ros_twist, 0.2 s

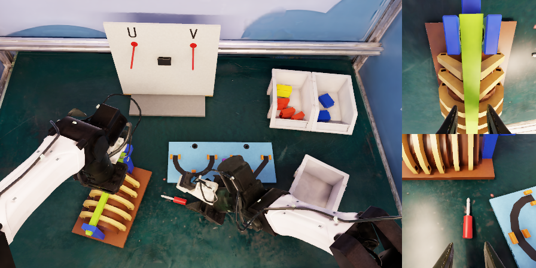R 251 -18 46, 21 70 -68, 95 -30 -1, 34. L 274 188 96, -1 1 -100, -29 -96 -1, 35. Camera -2 -3 859, 48 -4 -88, -2 -100 3

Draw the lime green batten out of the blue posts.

right_twist: {linear: {x: 0.000, y: -0.001, z: -0.002}, angular: {x: 0.00, y: 0.02, z: -0.01}}
right_gripper: {position: 0.035}
left_twist: {linear: {x: 0.001, y: 0.000, z: -0.002}, angular: {x: 0.00, y: 0.00, z: 0.00}}
left_gripper: {position: 0.000}
